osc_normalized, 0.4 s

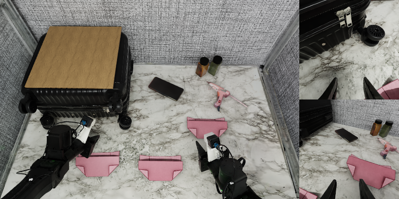R 284 -190 119, 90 29 -32, 32 -94 7, 36. L 324 232 84, 70 -32 -64, -46 -89 -6, 42. Camera 2 -10 862, 53 2 -85, 2 -100 -1

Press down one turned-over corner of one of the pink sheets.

[-0.345, 0.472, 0.024, -0.076, 0.147, 0.283, 1.00, -0.182, -0.497, 0.024, -0.017, 0.203, -0.539, 0.91]
